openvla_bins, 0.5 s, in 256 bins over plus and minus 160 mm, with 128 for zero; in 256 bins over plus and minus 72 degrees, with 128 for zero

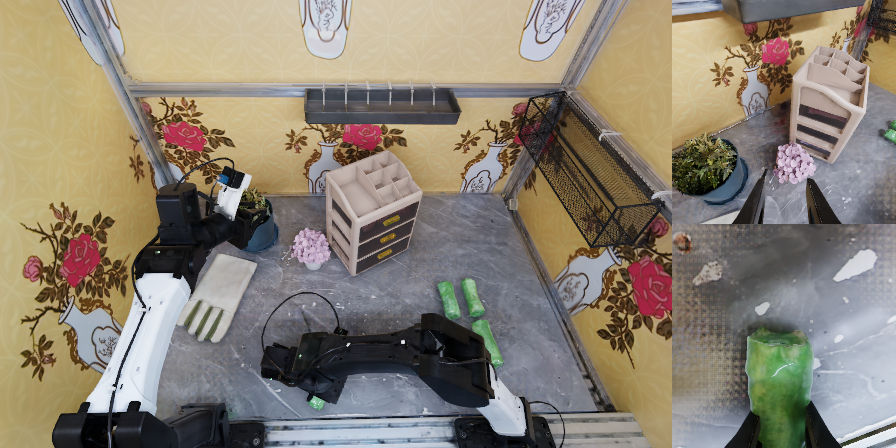R -27 371 818, 8 52 85, 91 32 -28, 26. L -167 -29 738, 52 -36 78, 83 43 -36, 30. Camera 885, 1 -65 -76

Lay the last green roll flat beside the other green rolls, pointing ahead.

128 120 116 128 128 128 0 128 128 128 128 128 128 85
